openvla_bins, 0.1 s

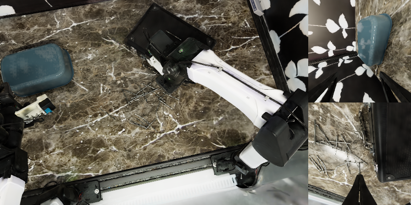R 54 -67 684, -7 15 99, 72 -67 16, 2. L -420 -17 603, -29 -75 60, 12 59 80, 92. Camera 747, 1 -19 -98

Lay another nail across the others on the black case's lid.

129 121 129 128 130 142 0 128 128 128 128 128 128 255
